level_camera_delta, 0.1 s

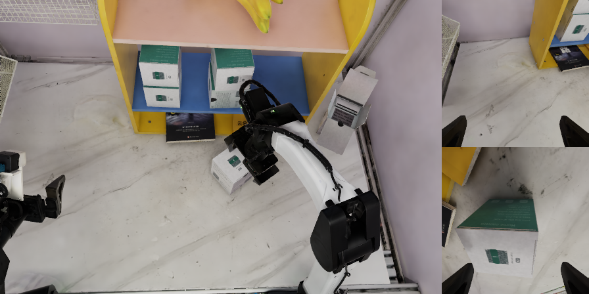R 126 824 344, -16 99 2, 61 11 -79, 93. L -327 707 251, 11 48 87, 99 0 -13, 94. Camera 950, 7 90 43, 100 -8 0

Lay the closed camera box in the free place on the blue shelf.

R491488512506499508501 L500500500500500500501
